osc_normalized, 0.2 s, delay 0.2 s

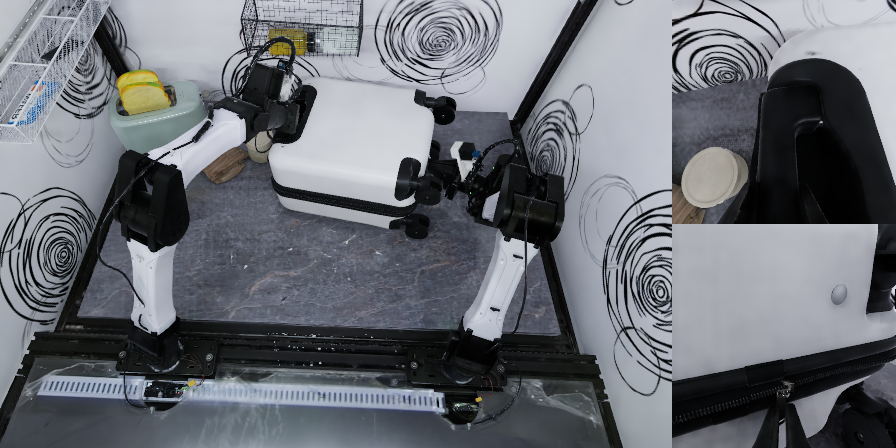R 476 -275 105, 53 85 -5, 85 -52 4, 6. L 547 91 197, 74 -19 -65, -25 -97 -1, 30. Camera -176 -43 894, 51 0 -86, 3 -100 2

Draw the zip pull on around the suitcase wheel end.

[0.000, 0.000, 0.000, 0.000, 0.000, 0.000, 0.92, 0.000, 0.000, 0.000, 0.000, 0.000, 0.000, 0.45]
